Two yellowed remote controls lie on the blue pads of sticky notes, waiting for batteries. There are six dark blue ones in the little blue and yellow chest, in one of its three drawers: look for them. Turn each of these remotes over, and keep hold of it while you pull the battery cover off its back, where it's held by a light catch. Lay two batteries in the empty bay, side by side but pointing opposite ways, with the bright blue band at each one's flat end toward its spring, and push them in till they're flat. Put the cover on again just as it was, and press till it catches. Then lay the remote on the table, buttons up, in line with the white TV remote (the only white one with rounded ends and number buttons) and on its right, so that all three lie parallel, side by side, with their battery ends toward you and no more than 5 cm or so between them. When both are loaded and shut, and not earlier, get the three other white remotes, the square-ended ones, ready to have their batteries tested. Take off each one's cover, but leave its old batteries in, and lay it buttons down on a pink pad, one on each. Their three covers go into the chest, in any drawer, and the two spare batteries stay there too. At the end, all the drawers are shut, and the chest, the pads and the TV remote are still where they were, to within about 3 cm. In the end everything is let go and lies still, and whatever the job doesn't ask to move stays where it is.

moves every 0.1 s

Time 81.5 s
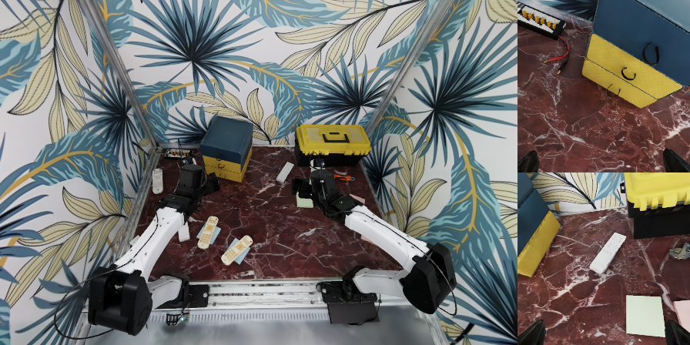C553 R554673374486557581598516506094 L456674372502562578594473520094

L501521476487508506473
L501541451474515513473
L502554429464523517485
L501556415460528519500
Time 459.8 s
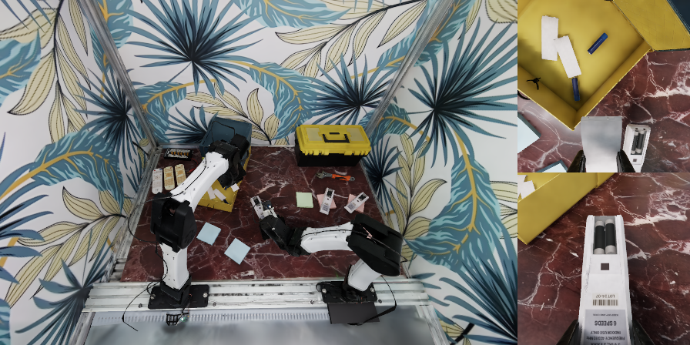C553 R518707351469561573592499540040 L480682376499597526583487554024

R574485496495525493490 L432503546525501511500
R595506495493533493490 L441521545522506514500
R604517494492537493490 L449534543518509516500
R603516492494539496490 L463548534512511517500
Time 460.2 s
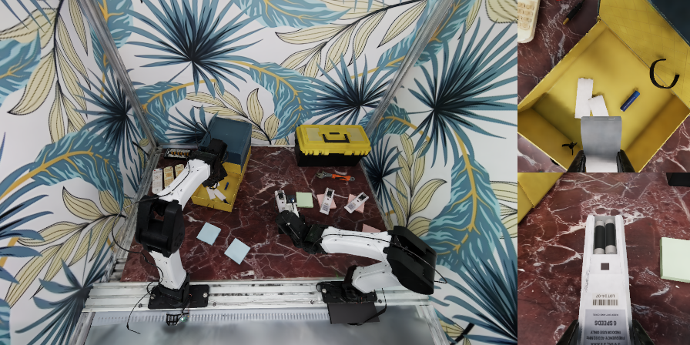C553 R541700352491562578599501511040 L460691385488591539586490550024

R599511491496540498490 L473555526507512517500
R597508490498542500490 L486553517504508512500
R596507489499544500490 L493551510501504506500
R595508485500545499490 L495536505500501503500
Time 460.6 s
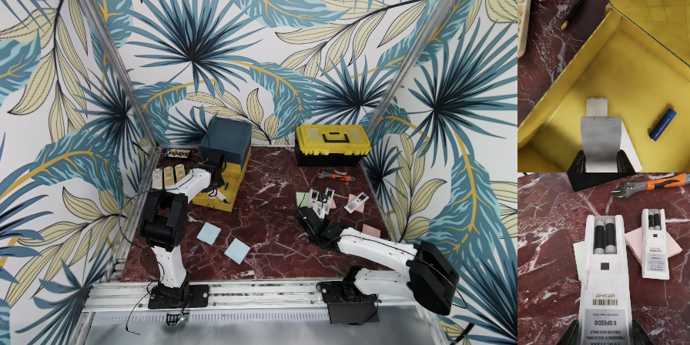C553 R568698353520562576594509467040 L457707387483590540590498543024

R594508483500545498490 L495524503500500503500
R592511478499545496490 L494516502
R590513475498545494490 L494514499499500503500
R585517469496542492490 L493514497498500503500
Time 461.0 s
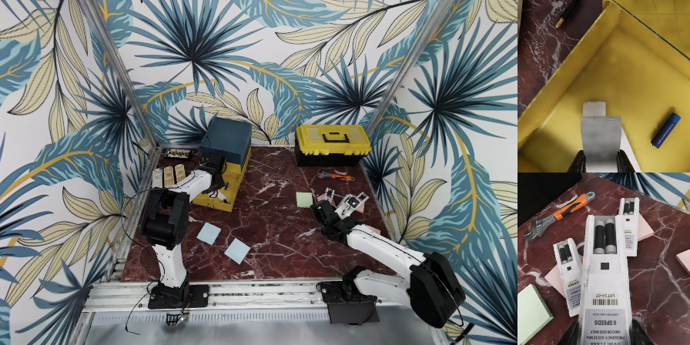C553 R596698352552560561567515428040 L457709388483589541590497543024

R582519465494540491490 L493513498498500503500
R574523462489536490490 L494513498498499503500
R567524460486532490490 L494513498498499503500
R550522463485524492490 L493512498498499503500
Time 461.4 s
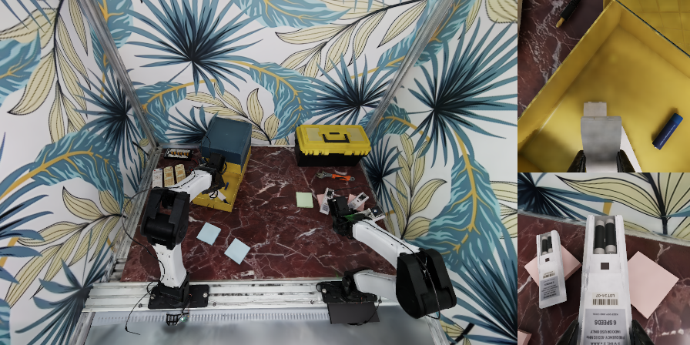C553 R619702345574559533534510406040 L456710388482590541590498543024

R536519466486517493490 L494511498
R520514475488508495490 L495506499
R510512480489504495490 L498502500
R506509484490501496490
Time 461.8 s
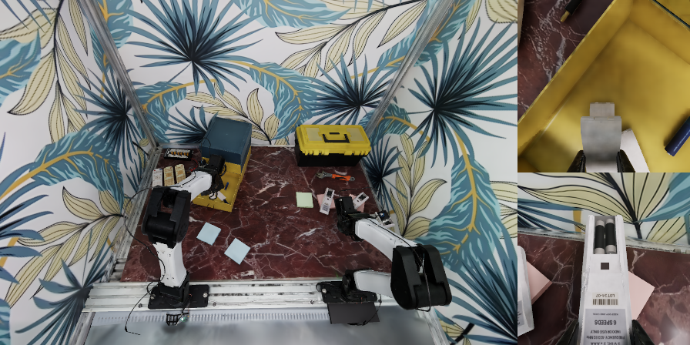C553 R625704341577559523524507403040 L455712387480590539590501544024

R505509485490501496490
R505508485490501496490
R504508485490500496490
R504507487491500497490
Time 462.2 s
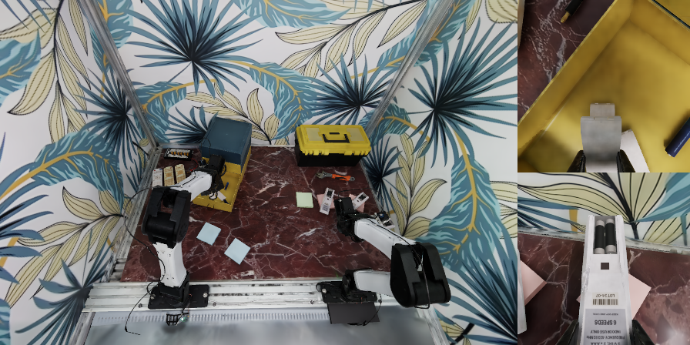C553 R625705340578558521524504403040 L455712387480590540590501544024

R503505490494500497490
R502502494496500498490
R501501497497500499490
hold
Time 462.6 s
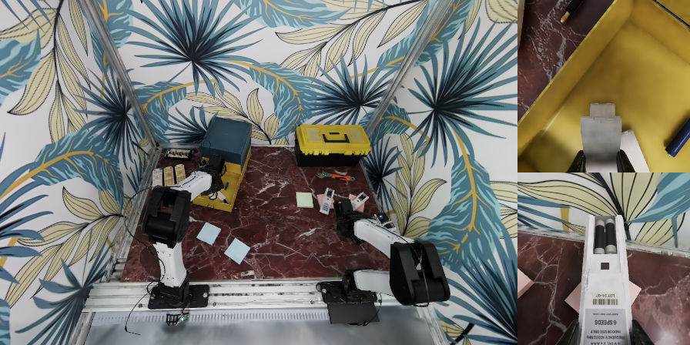C553 R626706337580557518523499403040 L455712387480590540590501544024

hold
hold
R500499502
R500499502
